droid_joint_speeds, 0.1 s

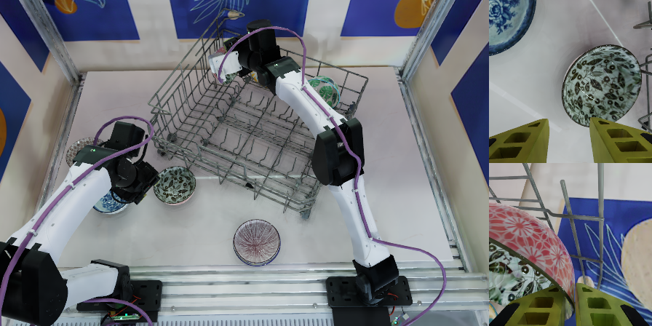R joints 27 142 139 -18 -9 -93, 618 34 243, 75 55 -37, 30 22 93, 5. L joints -13 69 52 -56 2 -61, 239 241 130, 27 -9 -96, 70 -66 26, 28. Camera -179 -4 938, 52 0 -86, -2 -100 -1

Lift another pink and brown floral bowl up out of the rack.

[-0.02, 0.07, 0.01, 0.15, -0.03, -0.09, 1.00, 0.15, 0.03, -0.09, 0.07, 0.11, 0.08, 0.70]
